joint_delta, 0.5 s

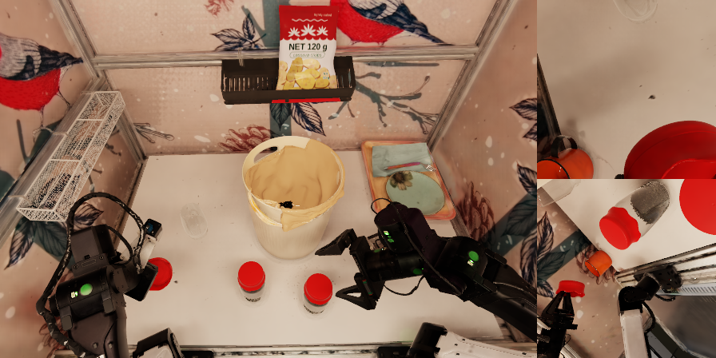R joints 48 53 61 -52 -23 103, 125 -70 274, 14 75 -65, -65 -42 -63, 93. L joints 25 41 60 -76 11 47, 160 343 236, 54 5 -84, -36 -89 -28, 4. Camera -125 50 876, 64 1 -77, -1 -100 -2

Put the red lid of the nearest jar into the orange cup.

R545597592371611546501 L636548458539428636496
